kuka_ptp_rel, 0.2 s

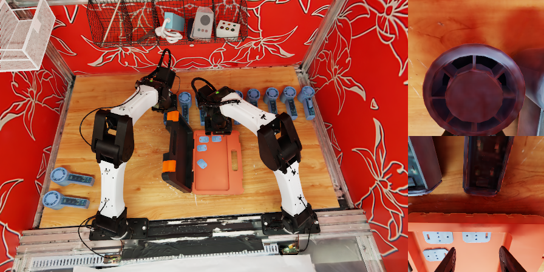R joints 36 126 103 -67 -1 35, 345 -60 50, 0 0 -100, 0 -100 0, 48. L joints -20 129 104 -46 -6 -18, 485 149 46, 34 -1 -94, 0 -100 1, 30. Camera -103 5 888, 47 -1 -88, -3 -100 0

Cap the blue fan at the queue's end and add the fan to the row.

R: GRIP(48.6)
L: PTP_REL {A1 0.06, A2 0.33, A3 0.90, A4 -0.84, A5 0.20, A6 -0.10}
L: GRIP(46.9)
